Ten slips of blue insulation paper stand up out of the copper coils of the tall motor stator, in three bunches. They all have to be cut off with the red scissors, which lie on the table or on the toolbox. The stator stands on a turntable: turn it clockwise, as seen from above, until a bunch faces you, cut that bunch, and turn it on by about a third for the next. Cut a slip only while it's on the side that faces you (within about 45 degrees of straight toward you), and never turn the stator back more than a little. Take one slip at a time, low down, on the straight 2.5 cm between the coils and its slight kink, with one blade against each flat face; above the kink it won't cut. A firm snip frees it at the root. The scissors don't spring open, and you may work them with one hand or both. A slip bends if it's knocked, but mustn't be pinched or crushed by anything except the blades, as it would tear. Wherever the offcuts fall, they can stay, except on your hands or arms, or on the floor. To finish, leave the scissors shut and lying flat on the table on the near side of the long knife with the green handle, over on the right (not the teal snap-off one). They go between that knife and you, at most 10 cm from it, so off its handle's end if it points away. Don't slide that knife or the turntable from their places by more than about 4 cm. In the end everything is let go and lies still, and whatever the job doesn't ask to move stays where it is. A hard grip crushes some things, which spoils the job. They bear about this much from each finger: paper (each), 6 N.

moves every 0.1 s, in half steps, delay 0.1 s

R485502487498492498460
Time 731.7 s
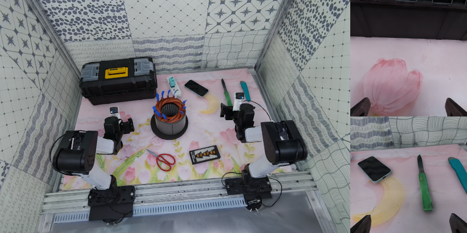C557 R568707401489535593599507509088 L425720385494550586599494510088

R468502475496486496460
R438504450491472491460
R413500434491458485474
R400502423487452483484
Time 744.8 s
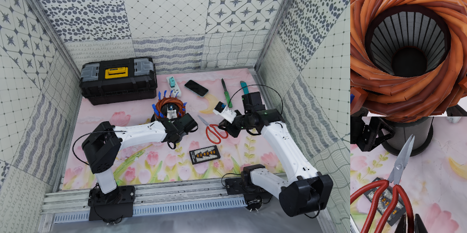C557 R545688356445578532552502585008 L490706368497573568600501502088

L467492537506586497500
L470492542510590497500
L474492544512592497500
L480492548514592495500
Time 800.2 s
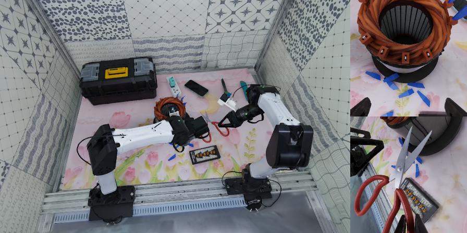C557 R546690358426567494547558566009 L496698361486576563596495528087

R500492500508494499493 L487558553503508516500
R500492502508494499493 L492548539503508512500
R502494502506496499493 L496536528501506510500
R500494502 L490528521501506510500
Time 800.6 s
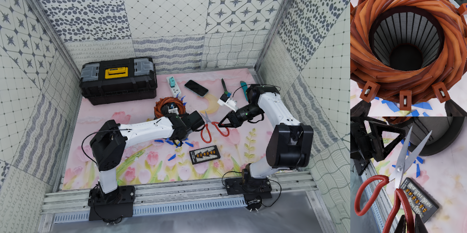C557 R546689358426567494546557568009 L496703368486575564597496526087

L488522519499504510500
L486520521499504510500
L484516527499508508500
L481512532499512508500
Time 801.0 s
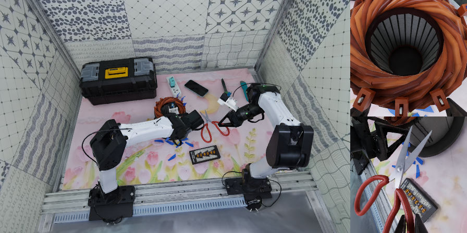C557 R546689358426567494545556569009 L495704368485575564597499523088

L477508538502524504500
L476504542504534500500
L476504540506550497500
L474504540508560497500
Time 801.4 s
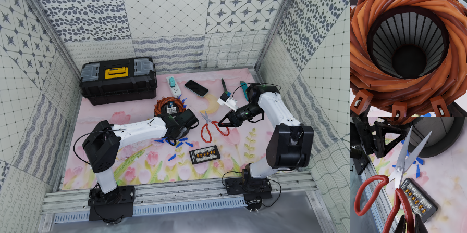C557 R545689358426567494545556569009 L491704368494578563600502506088

L474504544510568495500
L476504544510574497500
L480504548512578497500
L483502551512580495500
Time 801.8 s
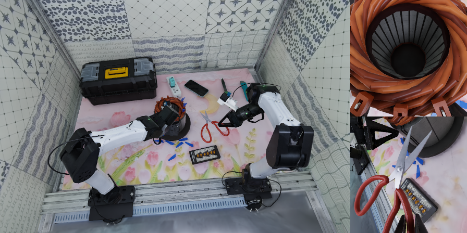C557 R545689358426567494545556569009 L484704369518579558596500471088

L487504553514582495500
L491502553515582493500
L497502556517584491500
L503500556517586489500
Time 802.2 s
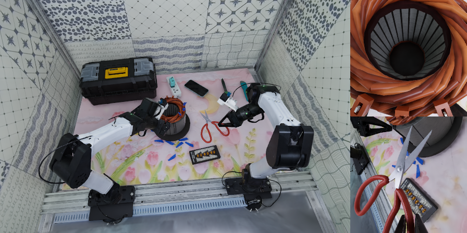C557 R546689358426567494545556569009 L478705372540580544577496437089

L509498559519586492500
L515498560519588490500
L523496558522590484500
L527496559522590478500
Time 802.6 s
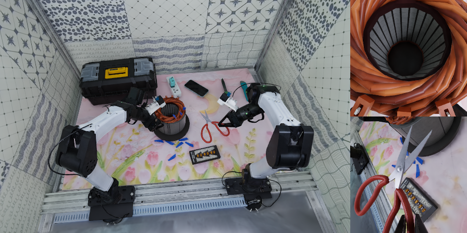C557 R546689358426567494545556569009 L474705377555580524548493413089

L531496557525590472500
L537494556525590468500
L542494548523582468500
L547492540521572466500
